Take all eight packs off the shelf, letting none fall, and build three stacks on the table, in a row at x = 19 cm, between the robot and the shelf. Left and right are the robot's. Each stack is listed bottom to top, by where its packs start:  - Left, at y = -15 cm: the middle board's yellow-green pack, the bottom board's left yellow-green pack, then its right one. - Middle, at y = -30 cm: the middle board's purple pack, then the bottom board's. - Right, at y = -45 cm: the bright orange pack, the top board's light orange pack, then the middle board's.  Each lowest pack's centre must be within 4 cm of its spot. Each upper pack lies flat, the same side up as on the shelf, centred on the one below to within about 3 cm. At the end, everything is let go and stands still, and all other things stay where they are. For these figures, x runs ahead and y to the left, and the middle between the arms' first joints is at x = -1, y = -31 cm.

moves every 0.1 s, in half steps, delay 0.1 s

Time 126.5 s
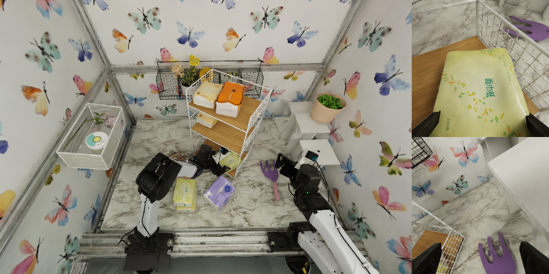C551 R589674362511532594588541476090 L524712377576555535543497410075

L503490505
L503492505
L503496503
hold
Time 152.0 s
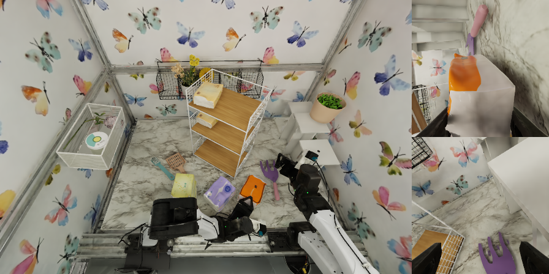C551 R589674362511532594588541476090 L545708324554536576477593472059

hold
L501508498496500499500
L503518497491498498500
L503530497489498505514
L505538497486500510500
L503522497477500516521
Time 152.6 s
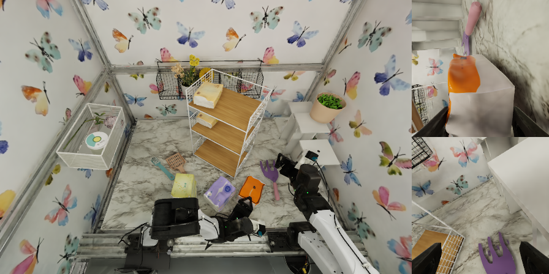C551 R589674362511532594588541476090 L544712324551540576475592469072

L500508498470500520512
L493494489465500519511
L487480479463500517506
L467480458474500512500
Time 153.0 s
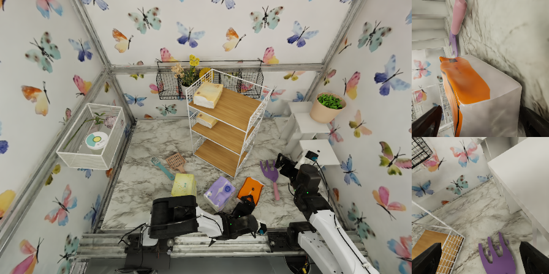C551 R589674362511532594588541476090 L544713324547551572468586461087

L451486442484500512500
L454470447490502511500
L467450457495504512500
L476408479496500507494
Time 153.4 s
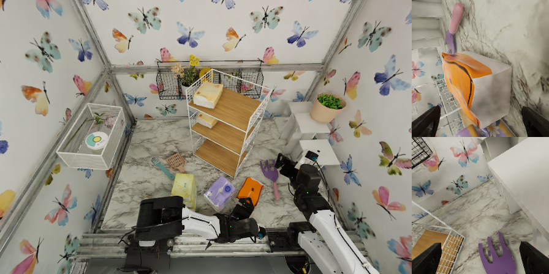C551 R589674362511532594588541476090 L540708318545557569464582456089

L483374488497500505494
L479356505499500502488
L467360518499502502488
L440378541501502506488
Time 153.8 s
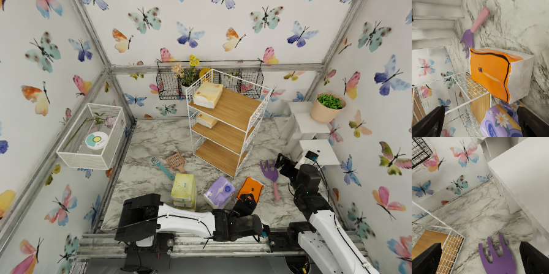C551 R589674362511532594588541476090 L539685317547555569467584456073

L423390557502502508489
L413390566501500506488
L414384564503502503488
L420380560502504500488
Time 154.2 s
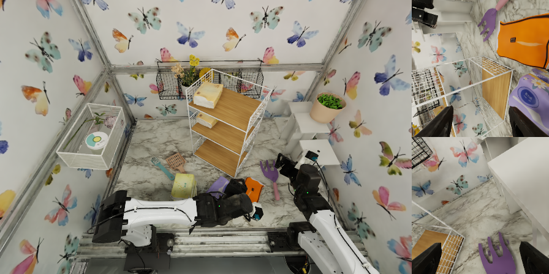C551 R589674362511532594588541476090 L528669328543552573469585458058

L419382558502506500489
L421382558502506500488
L425384555502506500489
L426384553502508500488
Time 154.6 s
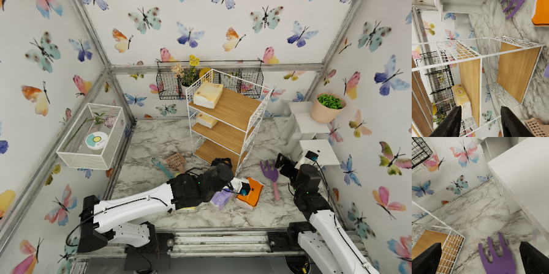C551 R589674362511532594588541476090 L515649342541547578474588460040

L426386551502508500489
L428390550502510500488
L429394548500510500489
L434394549500510498488
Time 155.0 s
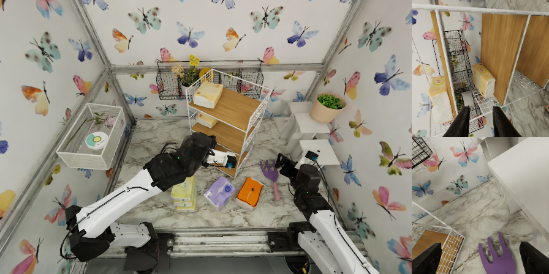C551 R589674362511532594588541476090 L501629356538542583480591463023

L440398549500510498489
L451412555501510498491
L461422559503508497495
L487442565507510494495
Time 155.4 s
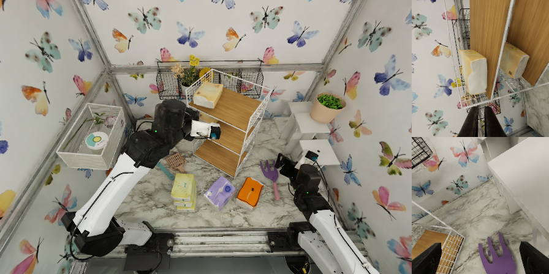C551 R589674362511532594588541476090 L486607370534534588486594469003

L509454572512510491500
L525482554509512494500
L529492536507512494500
L521486511507510494500
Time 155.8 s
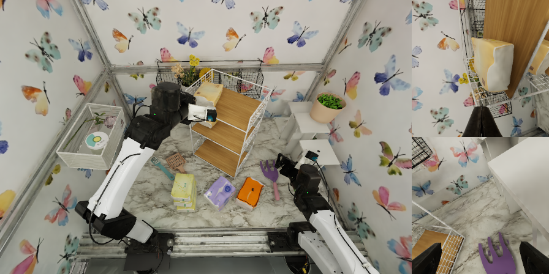C551 R589674362511532594588541476090 L486605381533532589486595471000

L514478497506510492500
L509478494504510493500
L508484492503508495500
L508484492503508495500
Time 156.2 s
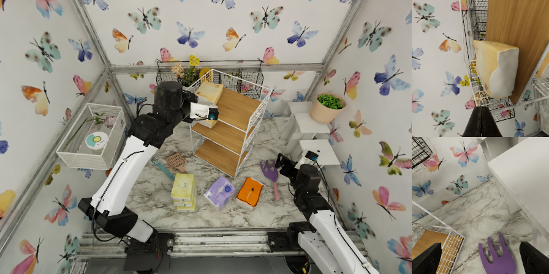C551 R589674362511532594588541476090 L487604383534530589487595473000

L508484492503508495500
L508486492503508495500
L504486493503506495500
L501488494
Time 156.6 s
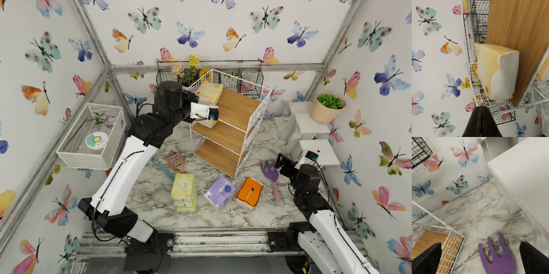C551 R589674362511532594588541476090 L489604383537530588487595473000

L499490494
L497492495
L497492495
L497494495
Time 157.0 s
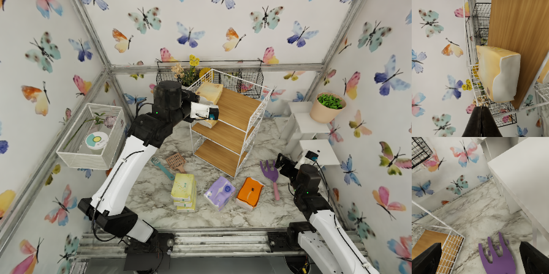C551 R589674362511532594588541476090 L489603382538529588488596474000

L495494497
L497496497
hold
hold
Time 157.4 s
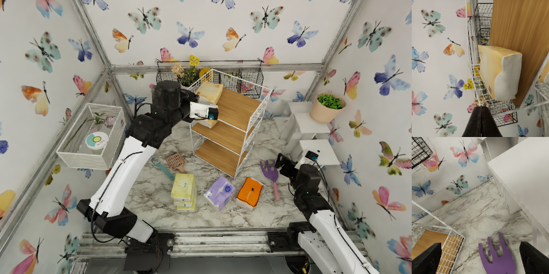C551 R589674362511532594588541476090 L489602382538528588488596475000

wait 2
L505492511504498499500
L511482520507500496500
L526486549509500496500
L541504579507500496500
L552532607
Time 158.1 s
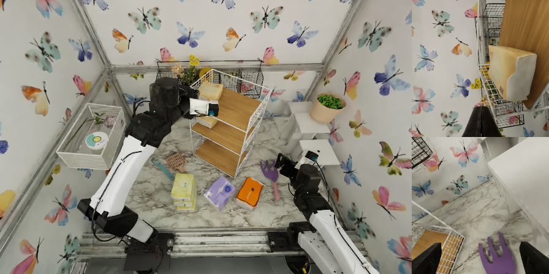C551 R589674362511532594588541476090 L491597385539521590492598481000

L555548616
L547552604493500504500
L539550587493502506500
L524570548480502511500
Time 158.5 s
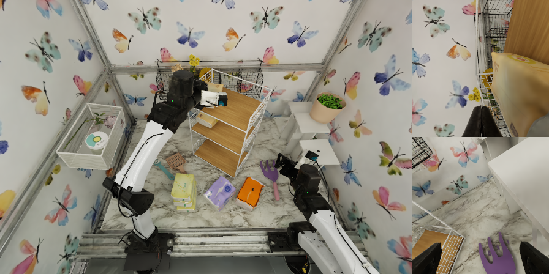C551 R589674362511532594588541476090 L498603402538522590491597479000

L511596522467502518500
L502632500449502527500
L497658488438502531500
L494678485430502535500
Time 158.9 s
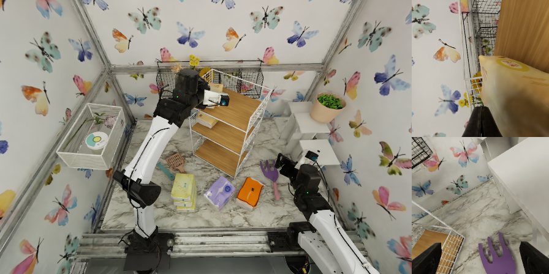C551 R589674362511532594588541476090 L499609403536533587486594470000

L493690481426502536500
L493698481424502537500
L493716481419502540500
L497712488424502537500
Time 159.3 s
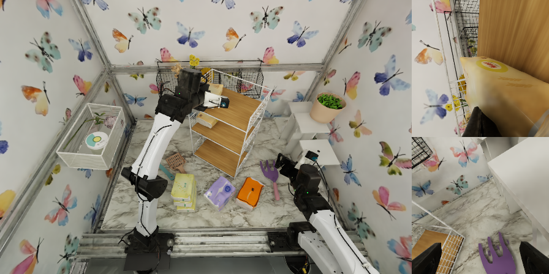C551 R589674362511532594588541476090 L498613403535543583482590461000

L501708496430502535500
L499700494436502532500
L498694492441502530500
L485690471441502530500
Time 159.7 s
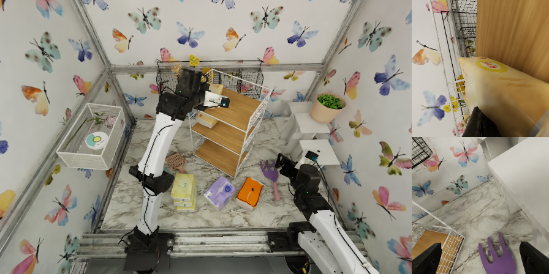C551 R589674362511532594588541476090 L498614403535544583481590460000

L472690451440502531500
L460690429434500534500
L448696412429500538500
L448700414427500538500
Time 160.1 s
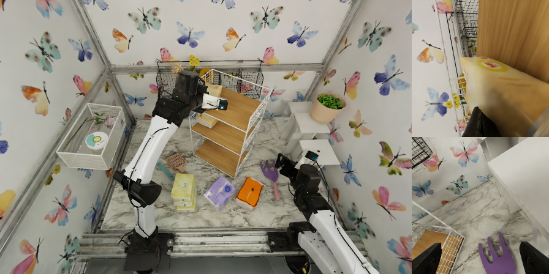C551 R589674362511532594588541476090 L496613398536541584483591463000

L452702421425500539500
L466680444433500537500
L476658460440500533500
L483622471453500526500
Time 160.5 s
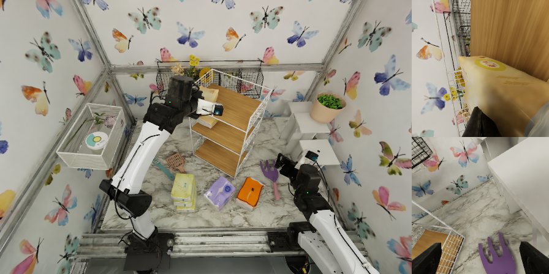C551 R589674362511532594588541476090 L493614393535543583482590461000

L485588479464500521500
L491548488477500514500
L496508499489500507500
L503482512500500502500
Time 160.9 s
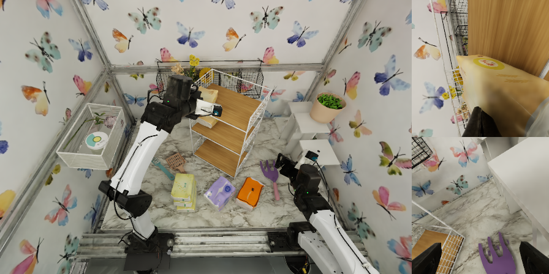C551 R589674362511532594588541476090 L491612391534545582481589459000

L509456520511500495500
L505468511511500495507
L501486504508498498507
L490506476506498499516
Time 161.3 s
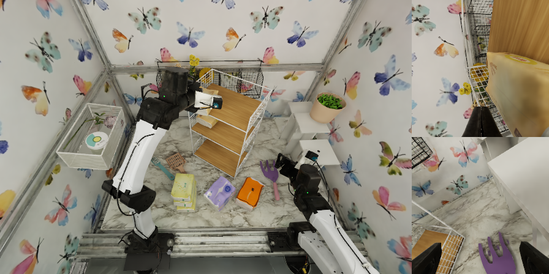C551 R589674362511532594588541476090 L492603392536536586486593467002

L474498443510498498513
L463484414515498494520
L461460405522498491514
L479480429520500491526
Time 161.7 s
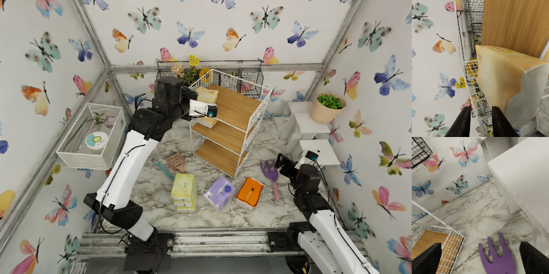C551 R589674362511532594588541476090 L485602380536532588488595471029

L495514460515502492519
L511566502506500499536
L521600526499500502527
L521596528495500503523
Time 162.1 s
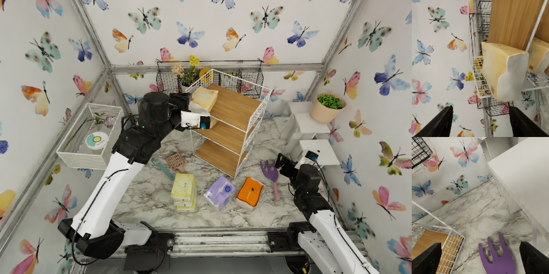C551 R589674362511532594588541476090 L483608374537526589490597476075

L517574519495500503510
L510532506500500500505
L506512501
L504504499
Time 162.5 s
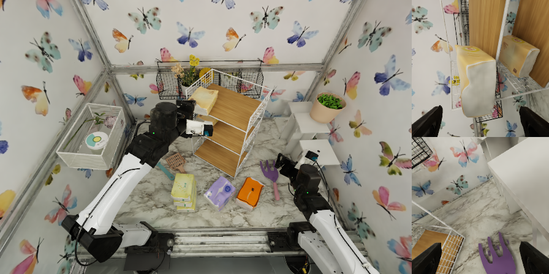C551 R589674362511532594588541476090 L484616376537528589489596474084

L506510501
L506518501
L506520501
L506520501
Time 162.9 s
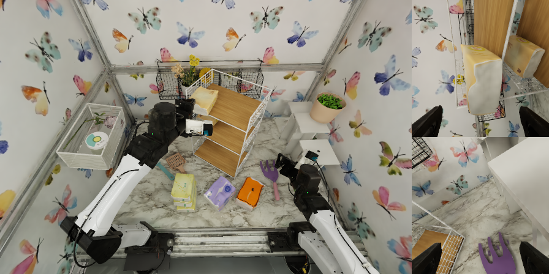C551 R589674362511532594588541476090 L484615376537527589490596475084

L504512501
L502506501
hold
hold
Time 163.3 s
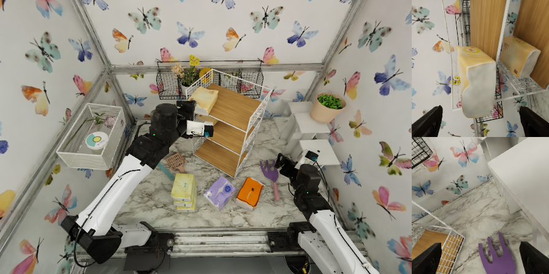C551 R589674362511532594588541476090 L485617376537528589489596474084

L507494511502500500500
L511484520504502499500
L519484535
L524482548
L525482552
L522480550
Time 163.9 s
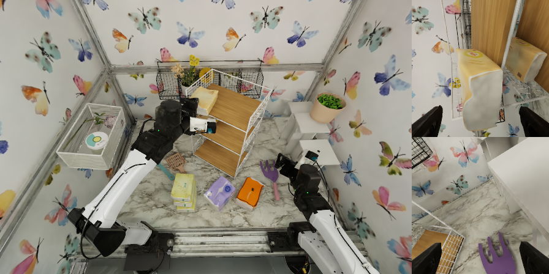C551 R589674362511532594588541476090 L488617382537528589489596474084

L520480540
L514480534
L507482521
L503484514
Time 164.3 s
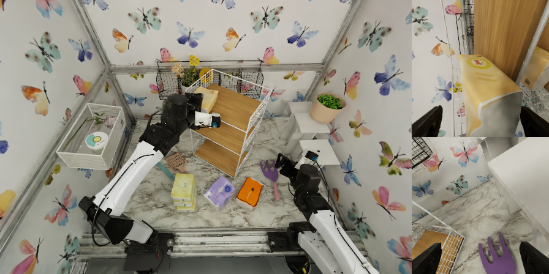C551 R589674362511532594588541476090 L491616387537528589489596475084

L500486508502502500494
L498488507500502500494
L498488507500502500488
L499492506500502500488
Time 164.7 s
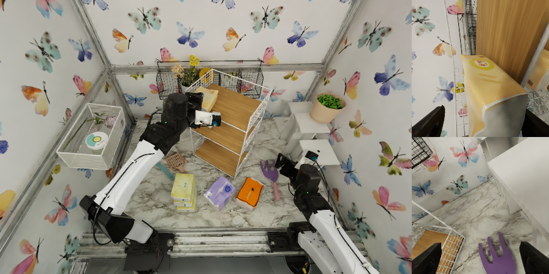C551 R589674362511532594588541476090 L491615387537527589490596476074

L498494507498502500488
L498494507499502502488
L499490506500502500488
L500488508502500500488
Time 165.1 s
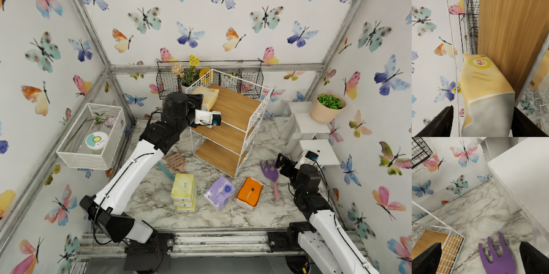C551 R589674362511532594588541476090 L491614387537526589490596476055

L500478510504500499488
L500466510508500498488
L500462510508502498488
L498466507508502498488
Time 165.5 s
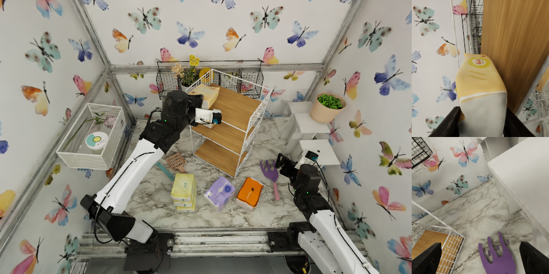C551 R589674362511532594588541476090 L492611388537524590491597478039

L498476507506500499488
L498486507504500501488
L498488507504500501494
L498486507504500501494
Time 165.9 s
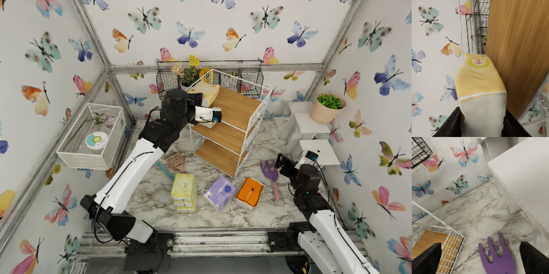C551 R589674362511532594588541476090 L492610387537523590491597479038

L498488507504502501494
L498488507504502501504
L498488507
L499488506
